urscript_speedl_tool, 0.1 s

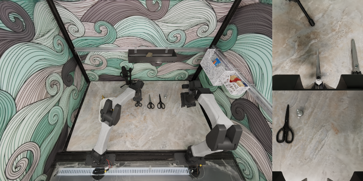R 370 722 445, -1 92 40, 100 0 2, 41. L 18 827 573, 11 88 45, 99 -12 -1, 18. Camera 878, 0 76 65, 100 0 0

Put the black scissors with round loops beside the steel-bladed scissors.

speedl(in_tool([0.000, 0.000, 0.000, 0.00, 0.00, 0.00]), a=5) # right
rq_move(115) # right
speedl(in_tool([0.002, 0.007, 0.035, -0.03, 0.05, -0.01]), a=5) # left
rq_move(255) # left
